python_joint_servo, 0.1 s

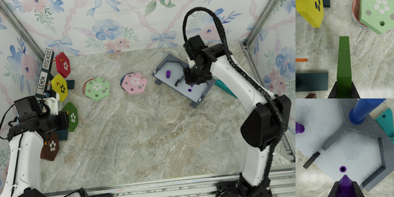R joints 20 118 111 -68 7 15, 438 -170 153, 27 -3 -96, 5 -100 4, 19. L joints 21 78 56 -38 15 15, 326 374 141, 53 -9 -84, -2 -99 10, 15. Camera 3 52 853, 47 -2 -88, -9 -100 -2
right.servo_j([0.352, 2.059, 1.942, -1.185, 0.115, 0.260])
right.gripper.move(0.019)
left.servo_j([0.364, 1.355, 0.969, -0.665, 0.270, 0.258])
left.gripper.move(0.015)

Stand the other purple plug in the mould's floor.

right.gripper.move(0.000)
left.servo_j([0.411, 1.387, 0.984, -0.572, 0.310, 0.291])
left.gripper.move(0.000)
